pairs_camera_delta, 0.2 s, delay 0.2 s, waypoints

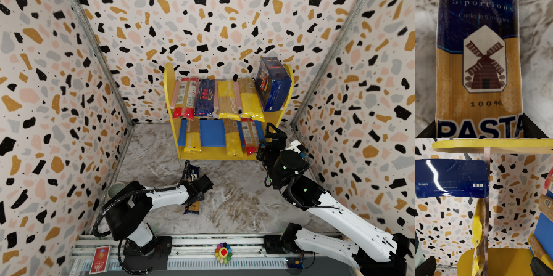R 218 -14 635, -1 -77 64, -2 64 77, 94. L -77 280 887, -8 22 97, 100 0 8, 70. Camera 880, 1 -65 -76

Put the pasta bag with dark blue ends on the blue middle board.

R: position x=+11 y=+13 z=-6 rotation rx=-1.5 ry=+0.8 rz=-1.8 grip=+1 | L: position x=+8 y=-11 z=-1 rotation rx=+2.5 ry=+1.3 rz=-1.3 grip=-40
